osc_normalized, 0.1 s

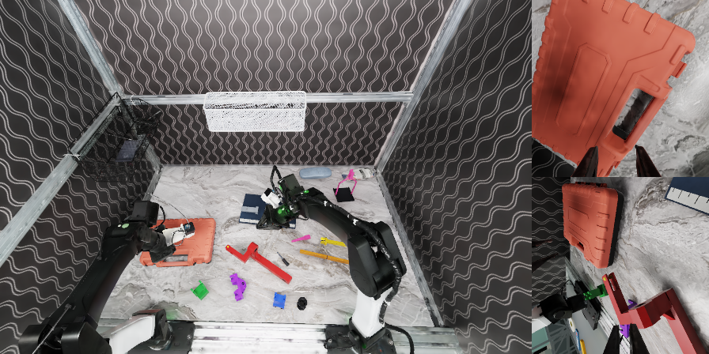R 313 4 153, -9 76 -64, 22 -62 -76, 9. L 242 311 135, 30 -4 -95, -84 -48 -24, 33. Camera -82 -44 870, 66 4 -75, 3 -100 -3

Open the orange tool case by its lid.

[0.001, 0.046, -0.027, 0.027, 0.018, 0.020, 0.87, -0.009, 0.004, -0.015, 0.009, 0.006, -0.034, 0.31]
